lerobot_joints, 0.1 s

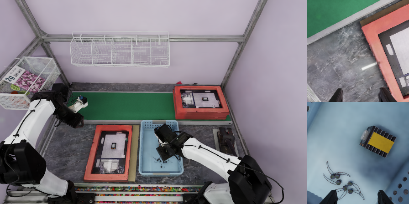R joints 42 77 47 -42 4 9, 216 -128 75, 28 15 -95, 53 -85 3, 48. L joints 5 91 83 -72 5 30, 319 317 170, 17 -9 -98, -43 -90 1, 47. Camera -108 -61 873, 63 0 -78, 0 -100 1
{"right_j1.pos": 42.1, "right_j2.pos": 77.0, "right_j3.pos": 46.9, "right_j4.pos": -42.2, "right_j5.pos": 4.1, "right_j6.pos": 8.9, "right_grip.pos": 51, "left_j1.pos": 5.1, "left_j2.pos": 90.7, "left_j3.pos": 82.8, "left_j4.pos": -72.1, "left_j5.pos": 4.9, "left_j6.pos": 30.0, "left_grip.pos": 50}

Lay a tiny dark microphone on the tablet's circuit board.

{"right_j1.pos": 52.6, "right_j2.pos": 75.2, "right_j3.pos": 45.1, "right_j4.pos": -45.0, "right_j5.pos": 18.1, "right_j6.pos": 49.2, "right_grip.pos": 52, "left_j1.pos": 7.7, "left_j2.pos": 91.6, "left_j3.pos": 86.7, "left_j4.pos": -72.8, "left_j5.pos": 8.1, "left_j6.pos": 36.3, "left_grip.pos": 51}
